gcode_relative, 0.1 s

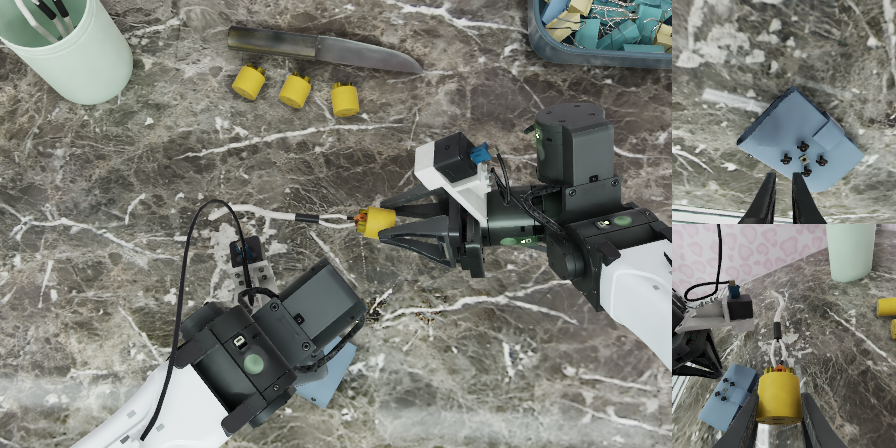R 331 -68 123, 0 95 -30, 91 -12 -39, 31. L 200 48 62, 0 -6 -100, 23 -97 6, 14. Camera 225 4 768, 16 -2 -99, -1 -100 2

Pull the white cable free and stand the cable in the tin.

T1 G91 G1 X0.3 Y0.1 Z0.2 A0.0 B0.0 C0.0 S0.0
T2 G91 G1 X11.0 Y4.3 Z12.2 A-5.9 B-1.8 C2.8 S15.0
